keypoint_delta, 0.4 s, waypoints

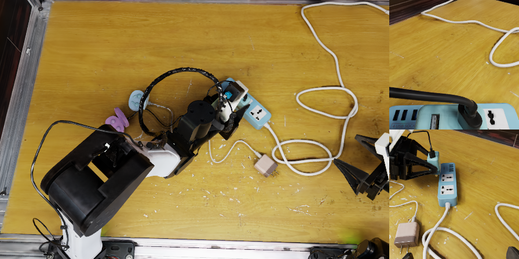R 321 635 170, -64 34 69, 73 1 68, 73. L 105 713 319, 69 31 65, 68 1 -73, 40. Camera 793, -1 95 33, 100 1 0

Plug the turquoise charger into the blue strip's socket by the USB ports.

R499500500505500503498498497 L510504513493503506506504492
